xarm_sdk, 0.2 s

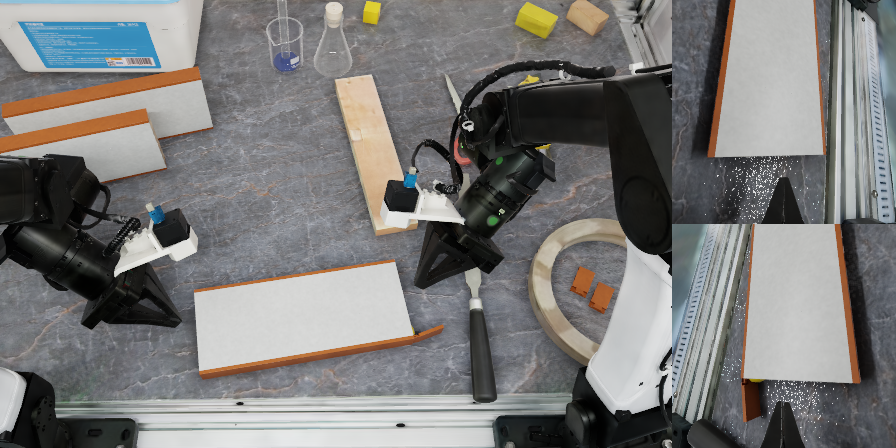R 196 -133 47, -49 57 -66, 85 14 -51, 0. L 145 174 48, -27 -70 -66, -86 -14 50, 0. Camera -119 -8 727, 50 -2 -87, -1 -100 2
right.set_servo_cartesian([195.9, -133.1, 47.5, -142.7, -33.5, 76.4])
right.set_gripper_position(0)
left.set_servo_cartesian([144.8, 174.4, 48.4, 143.1, -34.1, -58.0])
left.set_gripper_position(0)

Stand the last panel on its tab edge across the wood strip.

right.set_servo_cartesian([195.1, -129.3, 33.6, -142.7, -33.4, 76.3])
left.set_servo_cartesian([145.6, 172.4, 33.4, 143.3, -34.2, -58.1])
